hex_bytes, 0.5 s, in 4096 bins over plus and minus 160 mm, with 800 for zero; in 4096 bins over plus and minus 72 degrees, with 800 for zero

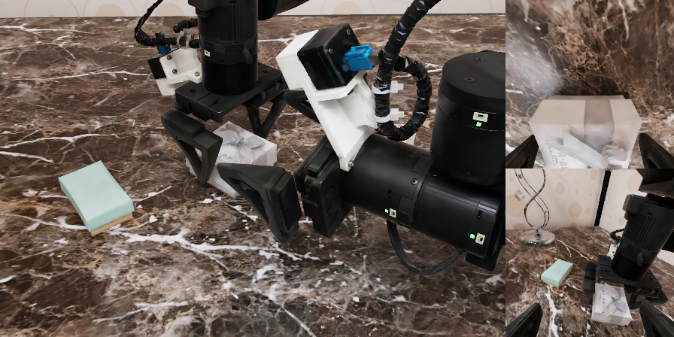R 10 261 350, -79 10 61, 58 -20 79, 95. L -25 362 462, 0 100 -1, 64 1 77, 95. Camera 397, 0 65 76, 100 1 0

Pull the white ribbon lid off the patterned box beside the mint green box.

7FA7FF8008008008000008008057F3800800800000
